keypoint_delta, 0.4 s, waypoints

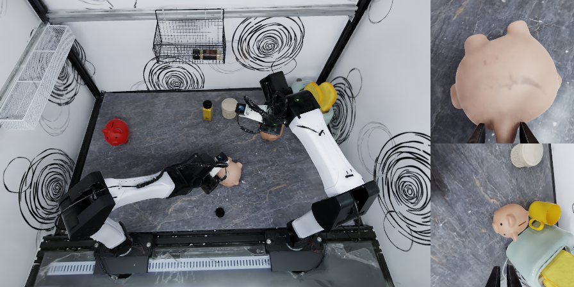R 171 633 462, -2 88 48, 25 -46 85, 8. L -2 828 340, 49 77 40, 62 1 -78, 33. Camera 915, 0 86 51, 100 0 0

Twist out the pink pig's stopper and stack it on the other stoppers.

R500500500501498504499502496 L501500500504499497499499504
